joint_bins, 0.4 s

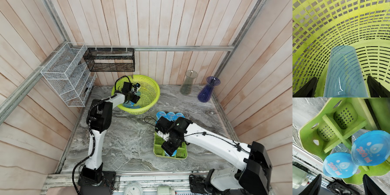R joints 53 89 69 -72 1 5, 157 -100 117, -2 -3 -100, 74 -68 0, 67. L joints -12 134 99 -12 5 22, 585 163 40, 64 -23 -73, -53 -83 -20, 82. Camera -51 28 799, 63 4 -77, 6 -100 0

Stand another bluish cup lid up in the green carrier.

128 128 127 128 128 128 181 128 128 128 128 128 128 224
